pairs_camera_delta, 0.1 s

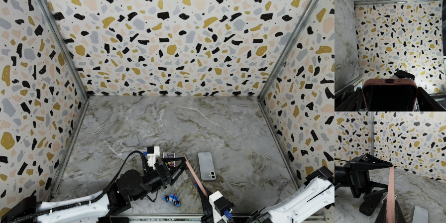R 109 246 583, -47 -68 56, 88 -40 24, 9. L 50 190 658, 88 -39 26, -3 -60 -80, 74. Camera 889, 1 -65 -76

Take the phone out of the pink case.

R: position x=+1 y=-2 z=+2 rotation rx=-0.7 ry=+0.0 rz=+0.6 grip=-9 | L: position x=-7 y=+7 z=+1 rotation rx=-1.7 ry=+0.4 rz=-1.1 grip=-10
